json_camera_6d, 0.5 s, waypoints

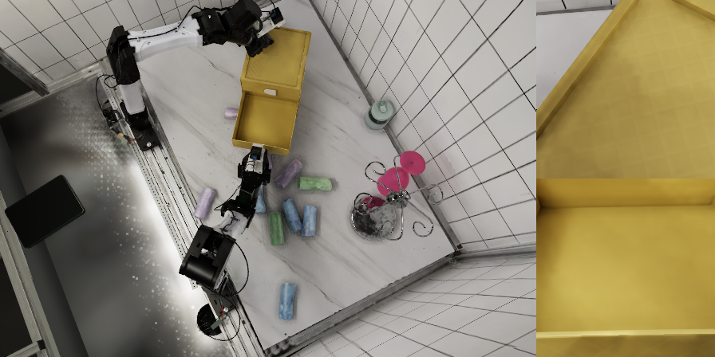R -28 -82 1332, 18 -82 54, 98 19 -5, 36. L 4 -422 1287, 64 -8 77, 37 90 -21, 0. Camera 1391, 0 -23 -97
{"right": {"position": [-0.028, -0.082, 1.332], "rotation": [0.066, -0.541, -0.838, 0.981, 0.190, -0.046], "gripper": 0.036}, "left": {"position": [0.004, -0.422, 1.287], "rotation": [0.673, -0.423, -0.607, 0.374, 0.902, -0.214], "gripper": 0.000}}

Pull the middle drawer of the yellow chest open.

{"right": {"position": [-0.028, -0.085, 1.327], "rotation": [0.063, -0.526, -0.848, 0.981, 0.189, -0.045], "gripper": 0.056}, "left": {"position": [0.000, -0.419, 1.295], "rotation": [0.695, -0.427, -0.579, 0.382, 0.901, -0.207], "gripper": 0.000}}
